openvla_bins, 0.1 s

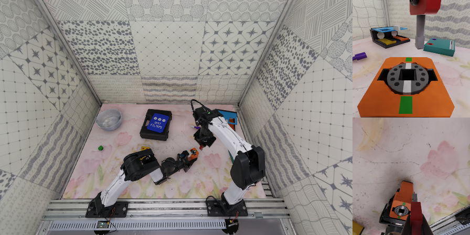R 149 154 810, 2 64 77, 75 50 -43, 11. L 105 240 888, 85 -35 40, 52 65 -55, 38. Camera 878, 1 -63 -78

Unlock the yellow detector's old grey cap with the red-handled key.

123 128 126 129 133 133 0 128 128 128 128 128 128 72
